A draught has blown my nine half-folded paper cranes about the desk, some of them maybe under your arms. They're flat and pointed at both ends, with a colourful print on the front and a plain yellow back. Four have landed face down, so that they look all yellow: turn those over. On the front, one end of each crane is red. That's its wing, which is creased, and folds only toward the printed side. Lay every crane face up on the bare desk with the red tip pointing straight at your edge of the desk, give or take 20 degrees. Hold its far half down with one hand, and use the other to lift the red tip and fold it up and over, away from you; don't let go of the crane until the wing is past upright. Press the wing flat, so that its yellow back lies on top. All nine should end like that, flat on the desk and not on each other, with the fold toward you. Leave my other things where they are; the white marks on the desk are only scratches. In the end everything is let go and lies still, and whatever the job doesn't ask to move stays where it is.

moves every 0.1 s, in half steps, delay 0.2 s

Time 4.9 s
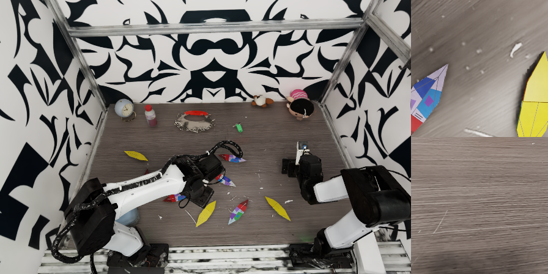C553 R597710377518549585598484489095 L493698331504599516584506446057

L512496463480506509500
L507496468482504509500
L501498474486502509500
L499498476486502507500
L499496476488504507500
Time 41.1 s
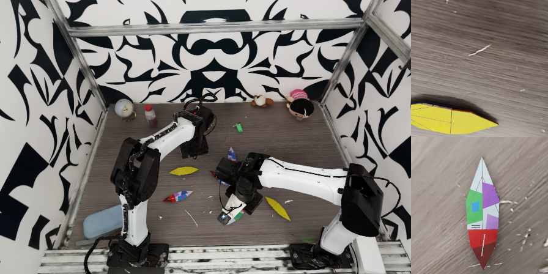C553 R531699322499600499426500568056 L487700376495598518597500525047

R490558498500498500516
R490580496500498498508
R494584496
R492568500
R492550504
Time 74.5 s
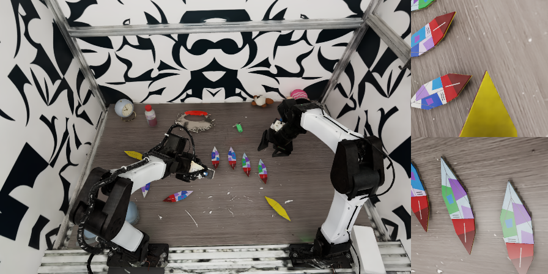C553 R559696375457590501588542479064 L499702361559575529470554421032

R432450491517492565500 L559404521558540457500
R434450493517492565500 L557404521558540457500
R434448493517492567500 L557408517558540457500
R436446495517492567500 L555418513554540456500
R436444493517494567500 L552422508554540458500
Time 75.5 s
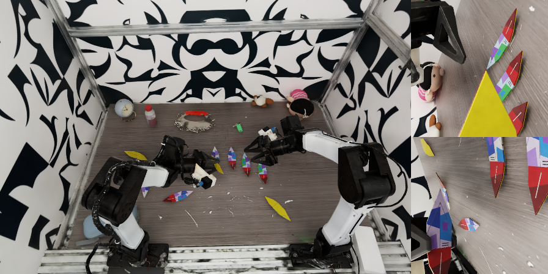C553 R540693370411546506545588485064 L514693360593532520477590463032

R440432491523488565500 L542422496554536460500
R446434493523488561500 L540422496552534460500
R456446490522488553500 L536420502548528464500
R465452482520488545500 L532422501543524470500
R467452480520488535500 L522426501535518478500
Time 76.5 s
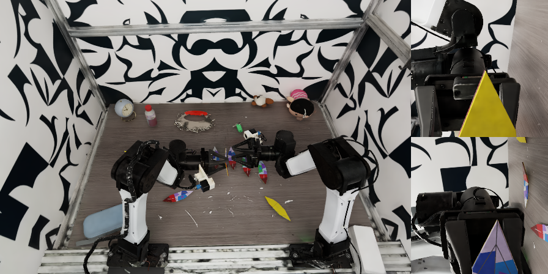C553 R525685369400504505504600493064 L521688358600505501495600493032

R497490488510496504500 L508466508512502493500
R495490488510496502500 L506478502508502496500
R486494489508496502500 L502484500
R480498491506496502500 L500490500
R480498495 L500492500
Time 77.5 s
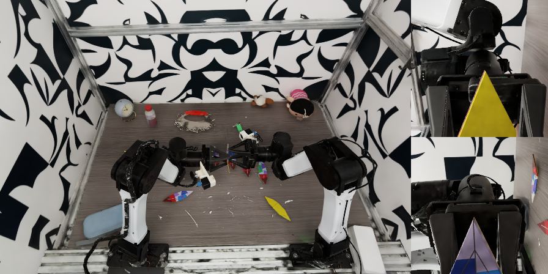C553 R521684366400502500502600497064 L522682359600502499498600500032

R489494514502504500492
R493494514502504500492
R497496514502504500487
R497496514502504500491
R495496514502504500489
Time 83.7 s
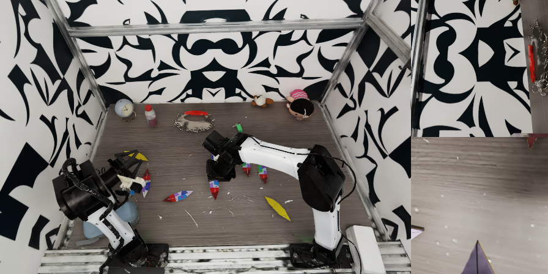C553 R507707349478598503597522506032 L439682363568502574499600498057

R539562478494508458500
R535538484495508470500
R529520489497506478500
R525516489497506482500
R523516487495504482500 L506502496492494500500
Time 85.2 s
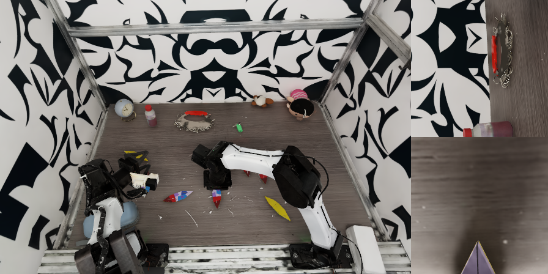C553 R511718346500600501600500501037 L450681359550535579495593462057

R510470490 L515540469440462509500
R508444490 L513536469441462511500
R506422494 L511530468443460513500
R506414492 L509526470445460513500
R511414488 L509522470449460514500
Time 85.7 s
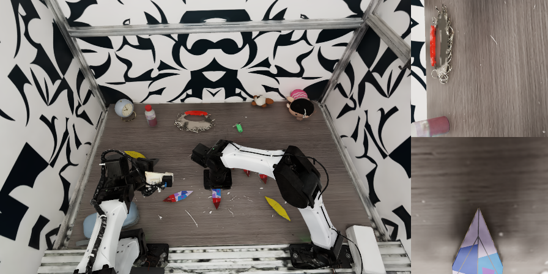C553 R511715346501600501600499501048 L458687354538562568497575434057

R532430497498506498500 L507526470449458514500
R552444508498512498500 L509524470451460516500
R573456523498518498500 L509516472455462514500
R590464536498524498500 L509512474459464514500
R585474532498522498500 L503508476469470511500
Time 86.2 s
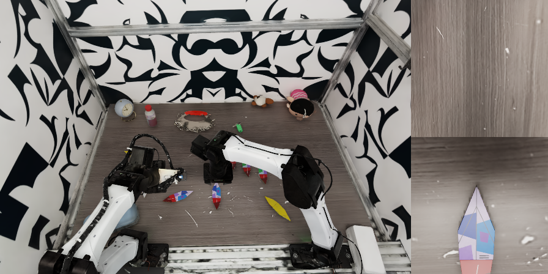C553 R514704348501600501600499498048 L465693349520587545506545411057

R581476530498522500500 L505506476471474511500
R571478525500520500500 L507506478474476509500
R565480521500518500500 L513506479474480509500
R549480514500514500500 L509502484482484507500
R543482512500512502500 L511504480478484507500
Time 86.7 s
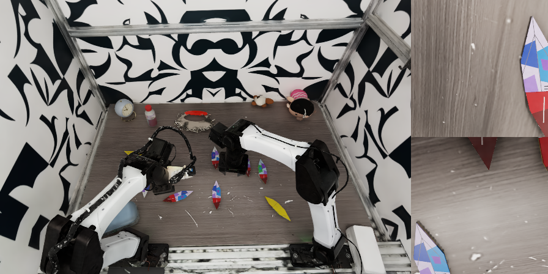C553 R528702356503600499599497483048 L468696346509596528518526405057

R538484508500510500500 L513504477474482507500
R536486506500508500500 L517504479474484507500
R528486503500506502500 L515504477476486507500
R520486497 L511504476478488507500
R514486495 L511504474478490505500
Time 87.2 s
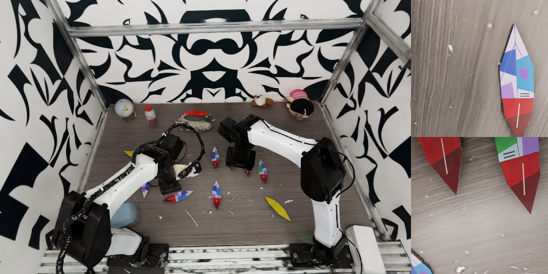C553 R533702359503600499597497477048 L471698344503599514528512405057

R512484493 L511504476478490505500
R512486493 L513502477480492503500
R508486496 L513500477480492503500
R506492498 L509498476484496501500
L505496480488498501500
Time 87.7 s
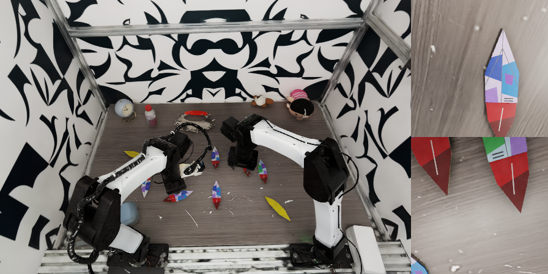C553 R535700359502600500597498476048 L473700343500600504534504406057

R500502496 L503496482492502500500
R500502496 L503494484494504500500
L503496486496504500500
L503496486496504500500
L503496488
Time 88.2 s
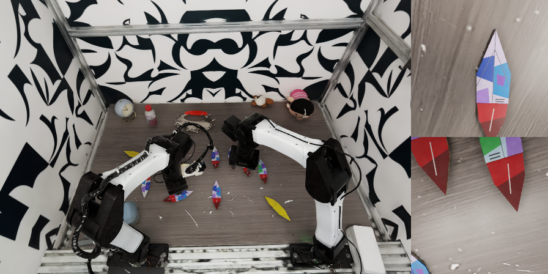C553 R535700359502600500597498476048 L473700342500600500537500407057

L500496492
L500496496
L500496500
L500496502
L500496502
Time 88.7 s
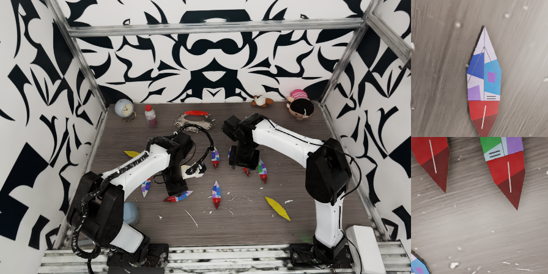C553 R535700359502600499597498476048 L474700340499600498536498407057

hold
hold
hold
hold
hold
hold
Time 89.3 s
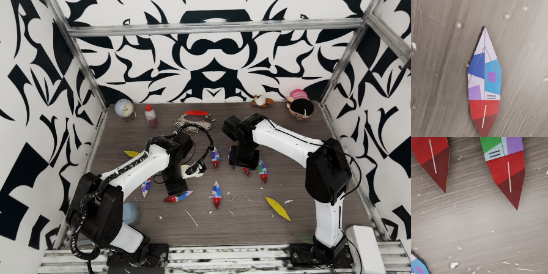C553 R535700359502600499597498476048 L474700340500600498536499407057

L498530500500500502507
L498558500500500502507
L496580498
L494588498
L498578504
L500554506
L500544506
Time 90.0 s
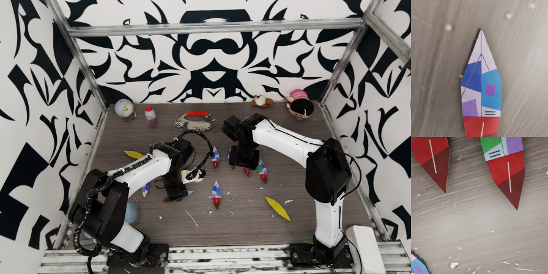C553 R535700359502600499597498476048 L473710339499600498536498407064

L498542502
L496540496
L494534494
L494526494
L492522494
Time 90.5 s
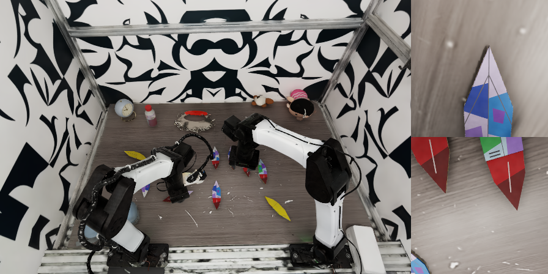C553 R535700359502600499597498476048 L474714341500600500535500406064

L492524490
L491524488494500504500
L492520490
L494518494
L500516500
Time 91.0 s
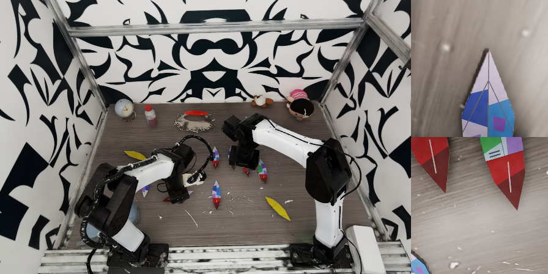C553 R535700359502600499597498476048 L474716340500600499535499406064

L500518500
L500516502
L500516502
L500516502
L500512500
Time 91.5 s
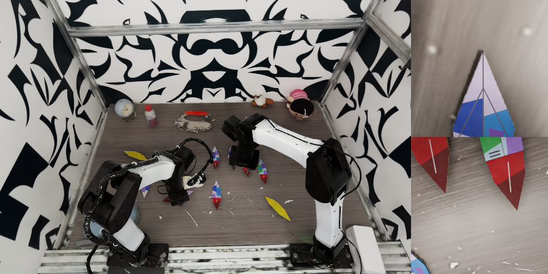C553 R535700359502600499597498476048 L473720340499600498535498406064

L500508500
L500506500
L498506498
L498506498500500500495
L498506498500500500495
L498506496498500500490
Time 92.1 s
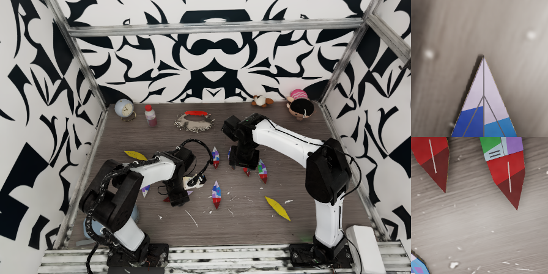C553 R535700359502600499597498476048 L473721340499600498535499406062

L498506494498500500493
L496506496498500502471
L496506494498498502474
L496506494498498502486
L496506494498498502495
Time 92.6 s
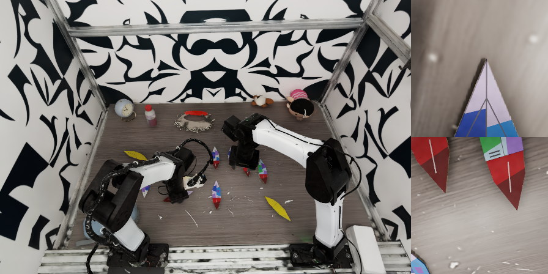C553 R535700359502600499597498476048 L474721340500600499535499406037

L496506494498498502495
L496506494498498502495
L494506494498498502505
L494506494
L496506494
L496506494
L496506494
L496506494
L496506494
L494506494
L494480494
L496454494
L498424498
L500396502
L504400508
L498430500502468500500
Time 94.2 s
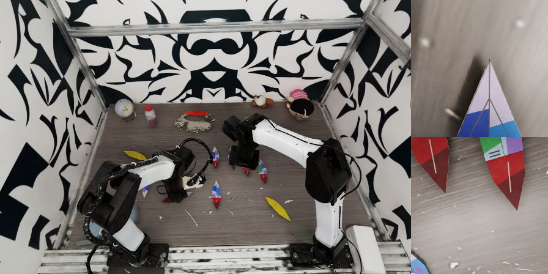C553 R535700359502600499597498476048 L473717339499600497535498406033

L494464492498438502500
L494478492496398502500
L498478500500372500500
L500478504502354500500
L502478506504346500500
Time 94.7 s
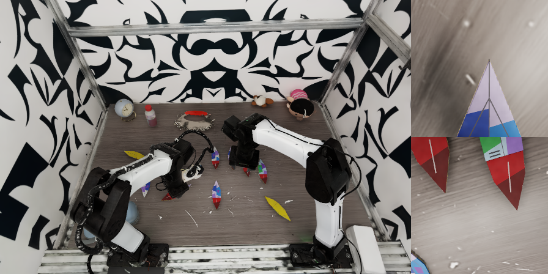C553 R535700359502600499597498476048 L473709339499600497565498424032

L504478508504354500500
L504478508506364500500
L514476511506406498500
L523474515506444498500
L537494520504476498500
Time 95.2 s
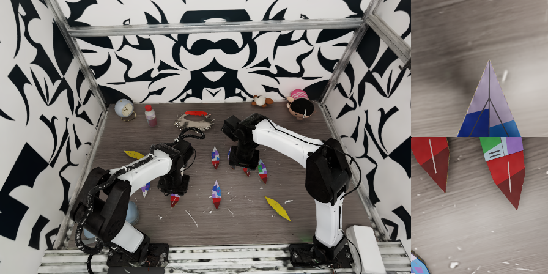C553 R535700359502600499597498476048 L472709339499600497599500488032

L547516524504492498500
L543536520504498498500
L537538522506500498500
L525520519508498496500
L513508515506496498500
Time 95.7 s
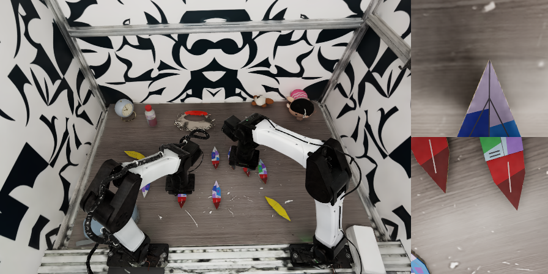C553 R535700359502600499597498476048 L478714340499600496600500499032

L506498510504494498500
L504496506
L502496504
L502496502
R511500488500490500509 L500502502
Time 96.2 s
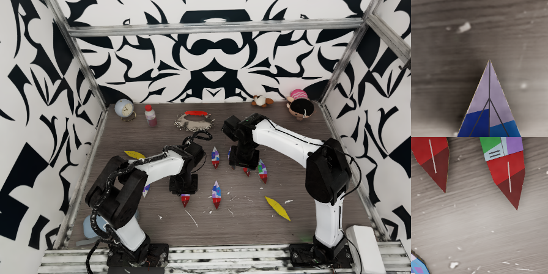C553 R535700359502600499597498476048 L480716342501600498600499500032

R521500479500480500509 L500508502
R538496464502466500505 L500516502
R544482460506456504500 L500524500
R548474458510448506500 L500524500
R548478460510444508500 L500520502
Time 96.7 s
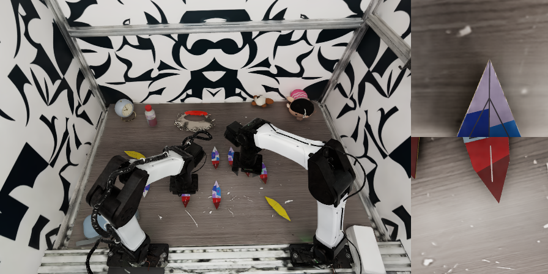C553 R541703352505600495599494488056 L480718342501600498600499501032

R548484460508442506500 L502512504
R548490462506442506500 L502508504
R548490462506440506500 L500504502502502500516
R548490460506440506500 L500504500502502500516
R548490456506440504500 L498478498500502500511
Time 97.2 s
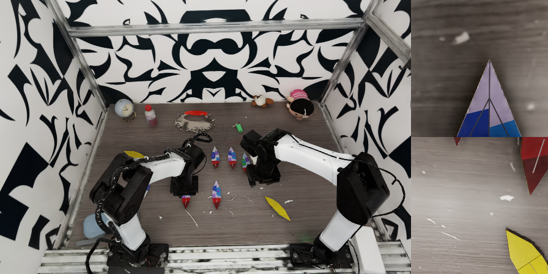C553 R553701341503600497598497520056 L480721342501600499600499502037

R546492458506440504500 L498456500
R529492473506454504500 L500454500
R525494481506462504500 L504438506
R521494485504468502500 L502436506
R523498483504470502500 L500436502
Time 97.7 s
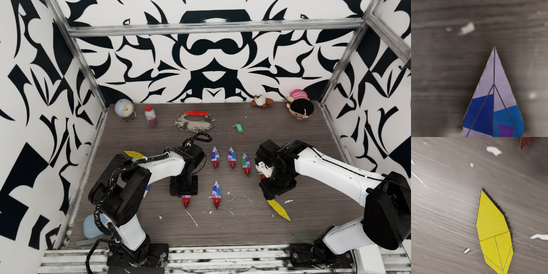C553 R562700333502600499587499549056 L480717342500600498600500502048

R517496487504476502500 L500444500
R513496489502480502500 L498450500
R508494494502486500500 L498456500
R508496494502488500500 L500458502
R508496494502490500500 L500458502
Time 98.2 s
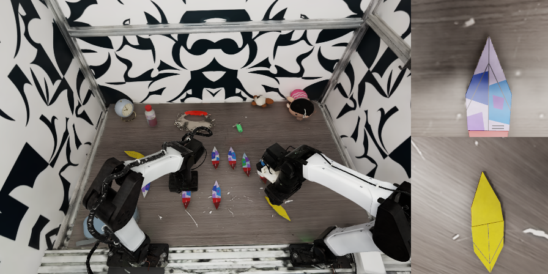C553 R565700330501600500580499560056 L480710342500600497600500502048

R510496492502492500500 L502458502
R508496494502492500500 L502458504
R508496494 L502462504
R506496496 L502470504
R504496498 L500474502
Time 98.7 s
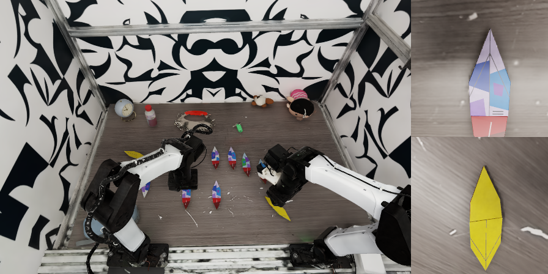C553 R566700329501600501578499563056 L480707342500600497600500502048

R504496498 L502476504
R504496498 L502476504
R502496498 L502476506
L504480506
L502488504
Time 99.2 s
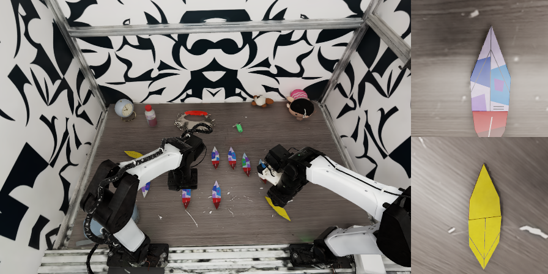C553 R566700329501600501577499564056 L479706341500600497600500502048

hold
hold
hold
hold
hold
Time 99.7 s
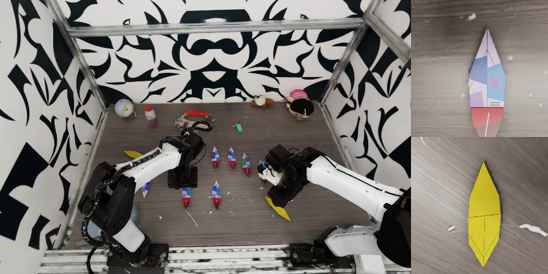C553 R567700328501600501577499564056 L480703342501600498600499501048

R498528506500500500516
R499558512500500500516
R497578514500500502508
R493578522
R487564527506500504500
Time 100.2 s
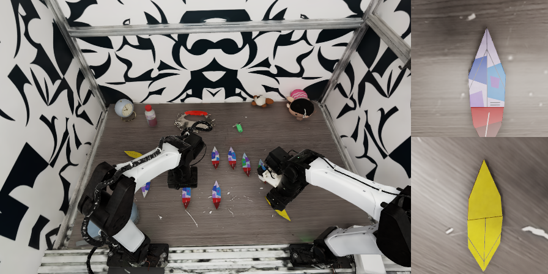C553 R568706327502600498577499564072 L480703342501600498600499501048

R485540527508500506500
R487532523506500506500
R489530518506500504500
R493528512
R494522508
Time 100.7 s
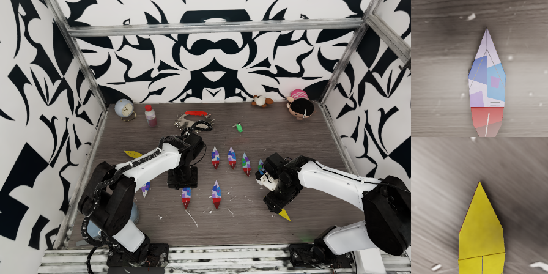C553 R567714330501600500577499564072 L480703342501600498600499501048

R494514508
R494510508
R496510506
R496510504
R496512504
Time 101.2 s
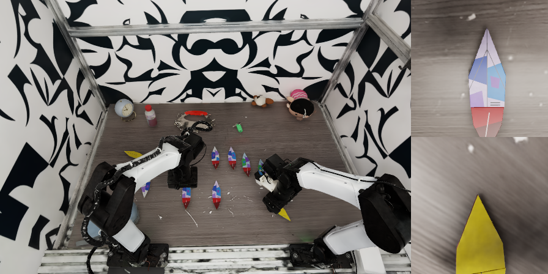C553 R567716330500600501577499564072 L480703342501600498600499501048

R498516502
R498518502
R498518502
R498514504
R498514504
